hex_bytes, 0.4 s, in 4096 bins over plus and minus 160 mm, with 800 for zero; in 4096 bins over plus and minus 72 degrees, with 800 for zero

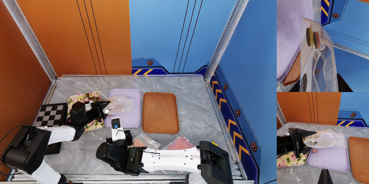R -93 658 346, -17 26 95, 98 -3 18, 0. L -171 739 519, 69 22 69, -3 -94 34, 46. Camera 881, 0 77 64, 100 1 0

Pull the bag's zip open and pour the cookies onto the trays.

8087FC7FD7F6804802FFF8038078057F88067FEA0D
